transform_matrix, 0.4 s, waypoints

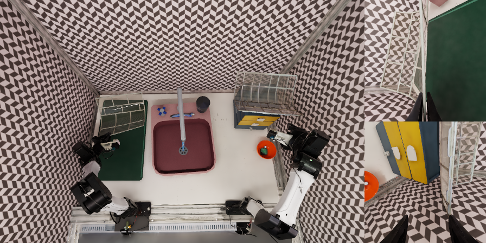R 344 -458 315, 75 -12 -65, 63 -17 76, 51. L 403 447 104, 86 -34 -38, -46 -22 -86, 5. Camera 89 27 1150, 35 0 -94, -1 -100 0
right matrix: 0.201 0.630 0.750 0.344 0.978 -0.174 -0.116 -0.458 0.057 0.757 -0.651 0.315; gripper: 0.051
left matrix: -0.205 -0.465 0.861 0.403 -0.916 -0.218 -0.336 0.447 0.343 -0.858 -0.381 0.104; gripper: 0.005

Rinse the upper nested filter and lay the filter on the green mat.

right matrix: 0.167 0.615 0.771 0.366 0.986 -0.116 -0.121 -0.506 0.015 0.780 -0.626 0.331; gripper: 0.052
left matrix: -0.275 -0.387 0.880 0.448 -0.923 -0.149 -0.354 0.463 0.269 -0.910 -0.316 0.102; gripper: 0.000
